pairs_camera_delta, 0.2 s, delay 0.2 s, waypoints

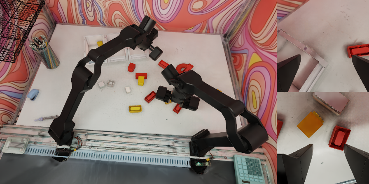R 174 55 820, 4 38 92, 94 30 -17, 50. L 62 -241 915, 36 -6 93, 68 70 -22, 81. Camera 811, 2 -47 -88

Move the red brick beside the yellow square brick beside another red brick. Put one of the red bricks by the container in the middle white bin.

R: position x=+22 y=+8 z=+0 rotation rx=+0.8 ry=+6.5 rz=+14.1 grip=-1 | L: position x=+56 y=+50 z=+8 rotation rx=-2.4 ry=+2.4 rz=-5.9 grip=-1
